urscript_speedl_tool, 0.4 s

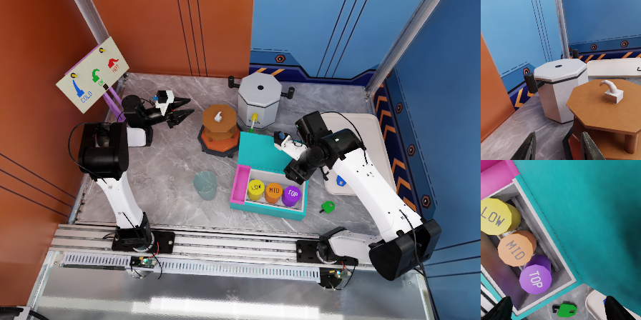R 190 723 357, -15 96 25, 63 -11 77, 78. L -170 726 595, 93 -2 36, 36 17 -92, 40. Camera 913, 2 89 46, 100 -2 0

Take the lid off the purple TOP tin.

speedl(in_tool([-0.036, -0.032, 0.065, 0.11, -0.22, -0.15]), a=5) # right
rq_move(36) # right
speedl(in_tool([0.000, 0.000, 0.000, 0.00, 0.00, 0.00]), a=5) # left
rq_move(145) # left
